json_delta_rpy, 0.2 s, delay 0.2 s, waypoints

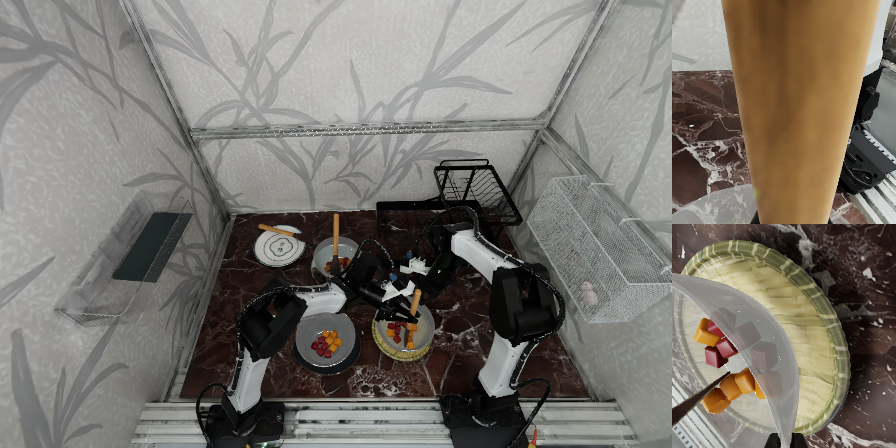R 268 -197 97, -29 37 -88, 57 -67 -47, 5. L 196 -149 149, -50 -85 -15, -86 47 21, 17. Camera -132 36 904, 67 1 -75, -3 -100 -4

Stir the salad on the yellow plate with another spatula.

{"right": {"position": {"x": -0.3, "y": 0.2, "z": 0.4}, "rotation": {"roll": -0.7, "pitch": -0.1, "yaw": -0.3}, "grip": 0.01}, "left": {"position": {"x": 1.4, "y": 1.4, "z": -2.4}, "rotation": {"roll": 0.8, "pitch": 0.9, "yaw": 0.9}, "grip": 0.00}}
